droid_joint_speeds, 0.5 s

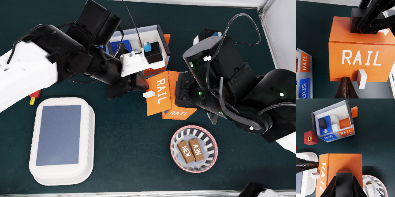R joints 42 69 71 -57 16 41, 255 -135 247, 58 17 -80, 0 -98 -20, 22. L joints -39 100 85 -40 36 36, 278 -46 205, -2 -74 -67, -100 -3 6, 0. Camera 1 2 714, 43 -10 -90, -5 -99 9

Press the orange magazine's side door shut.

[0.00, 0.00, 0.00, 0.00, 0.00, 0.00, 1.00, -0.03, 0.05, -0.14, 0.27, 0.01, -0.06, 1.00]
